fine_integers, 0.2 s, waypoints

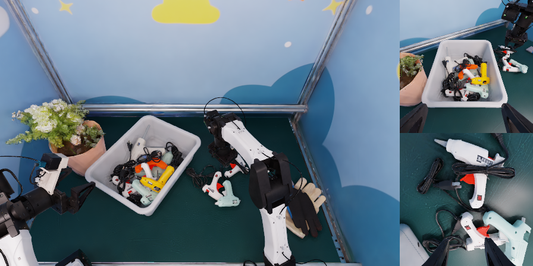R 390 -156 112, 8 -10 -99, -77 -64 0, 45. L 188 275 324, 79 -45 -43, -50 -87 1, 91. Camera -136 -52 895, 65 -1 -76, 0 -100 1
39046,-15638,11221,27878,-13097,1815,4464,18834,27468,32362,23589,-6207,14957,9059

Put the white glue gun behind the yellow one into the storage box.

39072,-17524,11061,26928,-14380,1756,4330,18833,27433,32489,23580,-6185,14926,9159
